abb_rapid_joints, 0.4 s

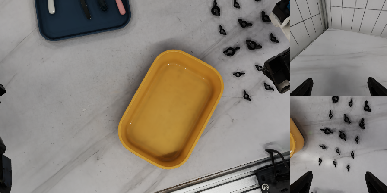R joints -3 67 54 -60 -5 -16, 241 -300 133, 30 7 -95, 26 -97 1, 91. L joints -3 91 24 48 -22 -9, 395 349 99, 89 33 -32, 35 -94 3, 91. Camera 156 8 772, 14 -3 -99, -29 -96 -1
T_ROB_R: MoveAbsJ [-2.9,67.1,54.4,-60.1,-4.8,-16.3], vmax, fine, tool0;
T_ROB_R: g_MoveTo 90.8;
T_ROB_L: MoveAbsJ [-2.8,91.0,24.0,47.5,-22.0,-9.0], vmax, fine, tool0;
T_ROB_L: g_MoveTo 91.4;

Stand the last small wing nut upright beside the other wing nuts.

T_ROB_R: MoveAbsJ [-3.0,67.1,55.8,-59.8,-6.3,-18.0], vmax, fine, tool0;
T_ROB_R: g_MoveTo 91.3;
T_ROB_L: g_MoveTo 91.6;
